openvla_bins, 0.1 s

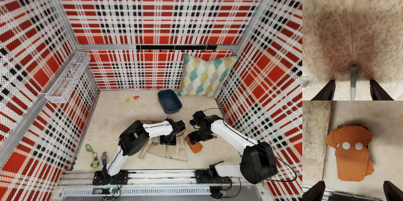R 307 267 821, 0 66 76, 96 -22 19, 86. L 109 302 868, -2 65 76, 100 8 -4, 50. Camera 884, 1 -64 -76

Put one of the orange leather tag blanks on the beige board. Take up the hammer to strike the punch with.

128 128 128 128 128 128 252 128 127 127 128 128 128 147
